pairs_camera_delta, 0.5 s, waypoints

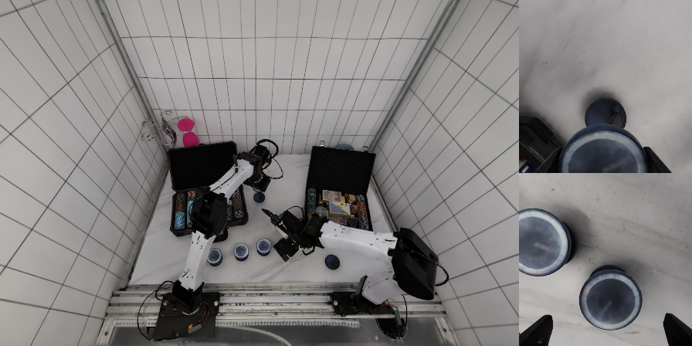R 110 282 831, -20 44 87, 73 -52 43, 92. L -2 62 974, 14 43 89, 88 36 -31, 61. Camera 892, 0 -64 -77

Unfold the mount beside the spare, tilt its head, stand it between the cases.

R: position x=-4 y=+17 z=+30 rotation rx=+0.0 ry=+0.1 rz=+0.0 grip=+1 | L: position x=+2 y=-3 z=+3 rotation rx=+1.1 ry=+0.6 rz=-0.8 grip=+17
